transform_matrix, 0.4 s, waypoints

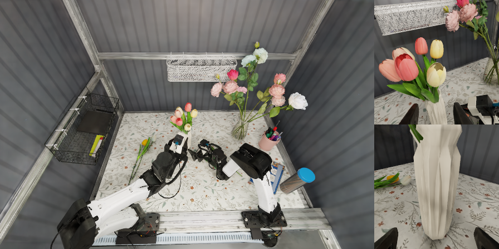R 382 17 85, 72 68 -9, 69 -73 0, 85. L 299 87 288, 93 -37 -2, -37 -92 -16, 38. Camera -110 74 887, 64 -1 -77, -2 -100 0
right matrix: 0.069 0.687 0.724 0.382 0.058 -0.727 0.684 0.017 0.996 -0.005 -0.090 0.085; gripper: 0.085
left matrix: -0.042 -0.366 0.930 0.299 -0.156 -0.917 -0.368 0.087 0.987 -0.161 -0.018 0.288; gripper: 0.038

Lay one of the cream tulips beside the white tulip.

right matrix: 0.068 0.689 0.721 0.429 0.066 -0.724 0.686 0.065 0.996 0.001 -0.095 0.078; gripper: 0.086
left matrix: -0.057 -0.367 0.928 0.371 -0.208 -0.905 -0.371 0.058 0.977 -0.214 -0.024 0.286; gripper: 0.037
